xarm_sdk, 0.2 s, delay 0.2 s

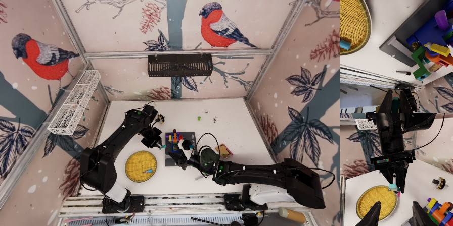R 192 52 227, 52 84 -13, 85 -53 -5, 41. L 244 122 178, -11 -42 -90, 71 -66 22, 12. Camera -119 63 883, 64 0 -77, -2 -100 -1
right.set_servo_cartesian([192.3, 52.4, 227.1, -159.7, -82.1, 37.6])
right.set_gripper_position(390)
left.set_servo_cartesian([243.7, 122.0, 177.8, 166.2, 21.5, 41.9])
left.set_gripper_position(110)

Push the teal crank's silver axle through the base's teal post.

right.set_servo_cartesian([191.7, 57.3, 230.0, -160.8, -83.9, 40.2])
right.set_gripper_position(391)
left.set_servo_cartesian([242.7, 122.0, 176.8, 166.3, 21.5, 41.9])
left.set_gripper_position(0)
